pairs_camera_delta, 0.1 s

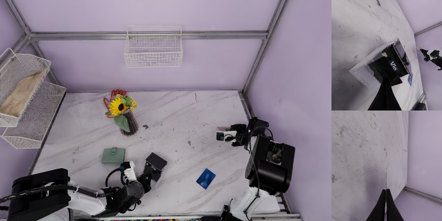R 315 99 968, -30 -19 94, 3 -98 -19, 0. L -73 289 841, 45 -24 86, 67 -54 -50, 0. Camera 882, 0 -63 -78

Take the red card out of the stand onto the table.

R: position x=+3 y=+6 z=+17 rotation rx=+7.8 ry=-0.2 rz=-4.4 grip=-1 | L: position x=-3 y=+7 z=+2 rotation rx=-0.7 ry=-0.8 rz=+1.5
